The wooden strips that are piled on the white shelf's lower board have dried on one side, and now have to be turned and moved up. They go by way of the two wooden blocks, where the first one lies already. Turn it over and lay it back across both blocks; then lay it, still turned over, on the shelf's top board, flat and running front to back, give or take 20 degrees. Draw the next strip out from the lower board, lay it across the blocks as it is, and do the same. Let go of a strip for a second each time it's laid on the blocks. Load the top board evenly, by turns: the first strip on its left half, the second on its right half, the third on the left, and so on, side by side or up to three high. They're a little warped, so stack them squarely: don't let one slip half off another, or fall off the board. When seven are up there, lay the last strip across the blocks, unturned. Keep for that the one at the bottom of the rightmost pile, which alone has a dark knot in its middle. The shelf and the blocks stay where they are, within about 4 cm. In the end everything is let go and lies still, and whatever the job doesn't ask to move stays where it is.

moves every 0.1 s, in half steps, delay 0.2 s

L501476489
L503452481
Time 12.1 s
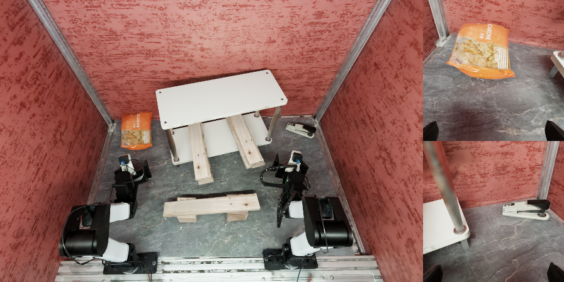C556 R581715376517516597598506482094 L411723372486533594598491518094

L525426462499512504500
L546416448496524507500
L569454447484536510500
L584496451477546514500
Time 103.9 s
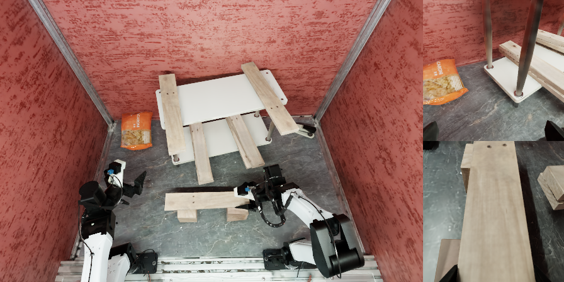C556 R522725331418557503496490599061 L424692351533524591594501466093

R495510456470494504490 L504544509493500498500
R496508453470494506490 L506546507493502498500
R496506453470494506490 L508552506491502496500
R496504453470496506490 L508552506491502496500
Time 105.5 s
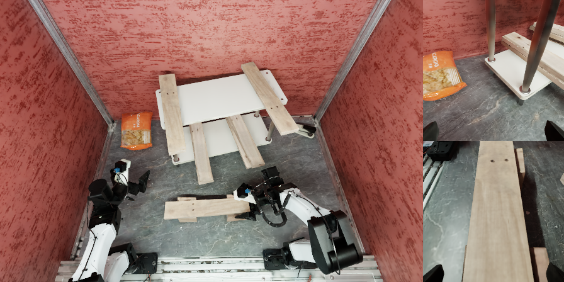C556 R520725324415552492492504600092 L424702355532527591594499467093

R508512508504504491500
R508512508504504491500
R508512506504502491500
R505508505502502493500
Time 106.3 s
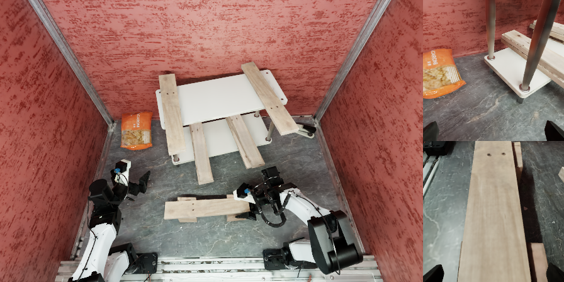C556 R521727325417555494494502600092 L424703355532527591594499467093

hold
R499504498
R497510497500502500500
R497510497
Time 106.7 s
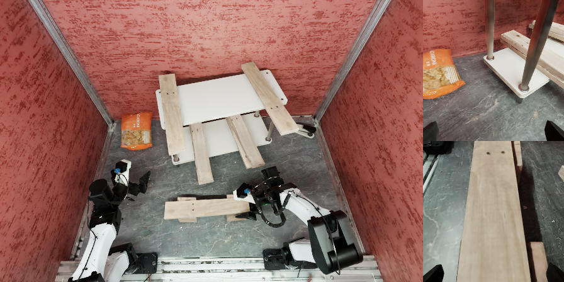C556 R521727326417556494494502600092 L424703355533527590594499466093

R499510496
R499506496
R498504494
R498504494
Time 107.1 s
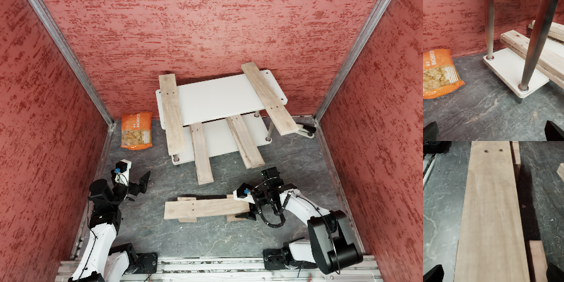C556 R521727326417556495495501600092 L425703355533527590594498466093

R498504492
R498504494
R499502496
R499500498500500500460
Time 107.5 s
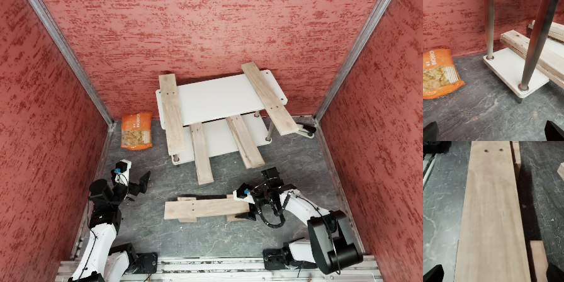C556 R521728325417556495495502600092 L425703355533527590594498466093

R499500498500500500460
R499500498500500500474
R500500500500500500486
R500500500502498499487
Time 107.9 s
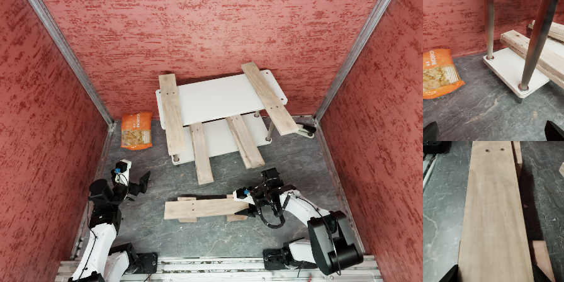C556 R521728325417556495495503600061 L425703355533527590594498466093

R500500500502498499487
R500474500500498508490
R500448500500500516490
R501418498500500523490
R497390497502500531490
R493370498502498539490
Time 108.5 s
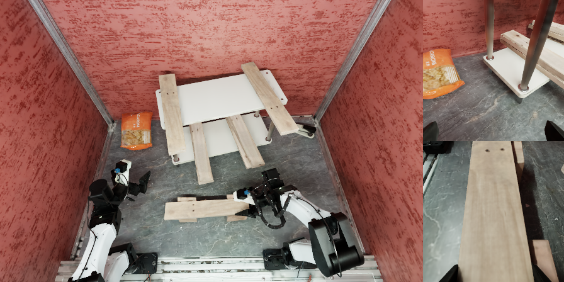C556 R522726324417556495497504600061 L425703355533527590594498466093

R486390495501496537490
R488388487497494536490
R491384480497496534490
R494366479497498536490
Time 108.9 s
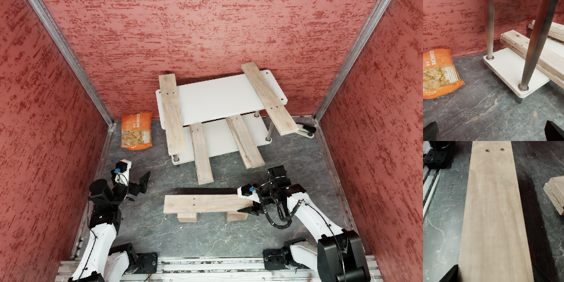C556 R523716324414551499499501600061 L425703355533527590594498466093

R493376481499498535490
R492376477495498536490
R495378474493498535490
R497366474495498536490
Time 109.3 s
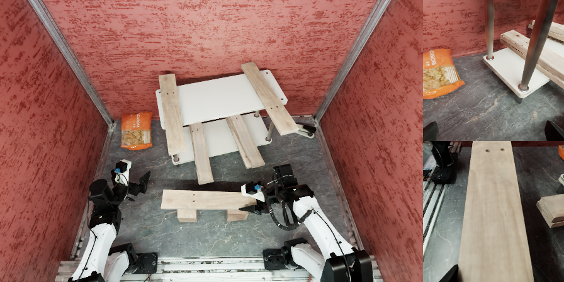C556 R523704322411546502502499600061 L425703355533527590594498466093

R496376476499496535490
R495376472499496535490
R496376470497496534490
R499364471497496534490
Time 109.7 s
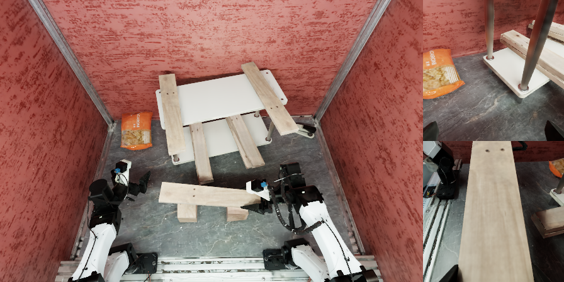C556 R524692320409540505505499600061 L425703355533527590594498466093

R497376474499494533490
R497378474499496533490
R497378472496498532490
R499364473498500532490
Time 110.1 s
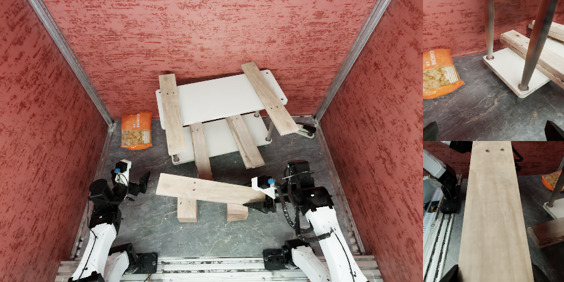C556 R525680319406534508509500600061 L425703355533527590594498466093

R498376476502496531490
R493378483501500529490
R491380490499504527490
R489368499503510526490
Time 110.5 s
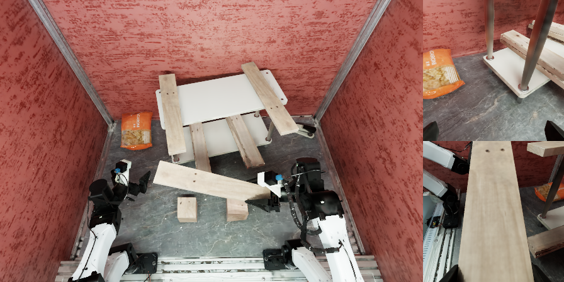C556 R526667317405528513515503599061 L425703355533527590594498466093

R492380500509508520490
R487386520510516516490
R482392540509526510490
R480396549510530508490
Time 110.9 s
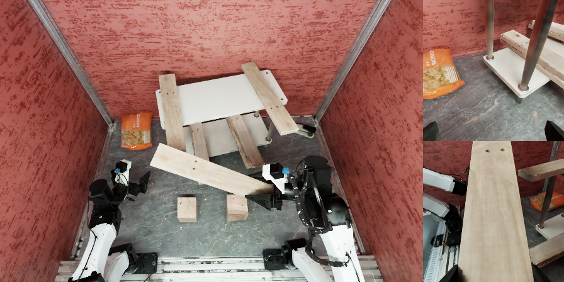C556 R524654317404521519521507597061 L425703355533527590594498466093

R477404570510540506490
R476414589509548504490
R482424581513544503490
R485426591515548502490
